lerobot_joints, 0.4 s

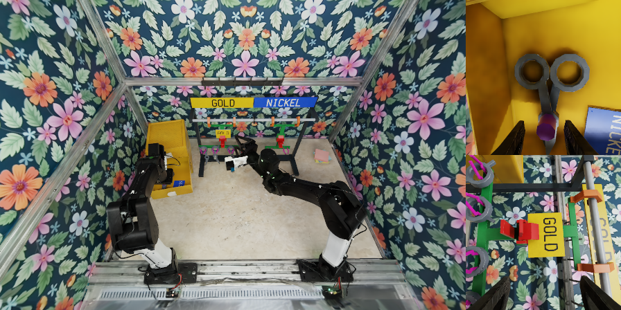R joints 38 105 67 42 1 -89, 445 39 281, 80 60 6, -4 -4 100, 71. L joints 9 93 72 -48 -8 7, 359 387 122, 31 20 -93, 9 -98 -17, 38. Camera -117 68 886, 63 -1 -77, -1 -100 0
{"right_j1.pos": 38.2, "right_j2.pos": 105.2, "right_j3.pos": 66.9, "right_j4.pos": 42.3, "right_j5.pos": 0.9, "right_j6.pos": -89.4, "right_grip.pos": 80, "left_j1.pos": 9.0, "left_j2.pos": 92.9, "left_j3.pos": 71.6, "left_j4.pos": -48.3, "left_j5.pos": -7.5, "left_j6.pos": 6.8, "left_grip.pos": 43}

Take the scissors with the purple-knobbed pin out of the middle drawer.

{"right_j1.pos": 38.2, "right_j2.pos": 105.2, "right_j3.pos": 66.9, "right_j4.pos": 42.3, "right_j5.pos": 0.9, "right_j6.pos": -89.4, "right_grip.pos": 81, "left_j1.pos": 9.0, "left_j2.pos": 93.4, "left_j3.pos": 68.2, "left_j4.pos": -44.6, "left_j5.pos": -7.3, "left_j6.pos": 6.7, "left_grip.pos": 43}
